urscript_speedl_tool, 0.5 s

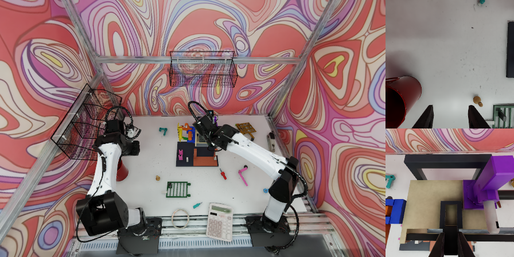R 82 634 499, -1 68 73, 100 1 0, 13. L -292 690 426, 4 91 41, 100 -5 2, 38. Camera 890, 1 77 64, 100 -1 0

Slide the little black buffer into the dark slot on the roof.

speedl(in_tool([0.010, -0.003, 0.005, 0.00, 0.00, 0.00]), a=5) # right
rq_move(255) # right
speedl(in_tool([0.000, 0.000, 0.000, 0.00, 0.00, 0.00]), a=5) # left
rq_move(147) # left
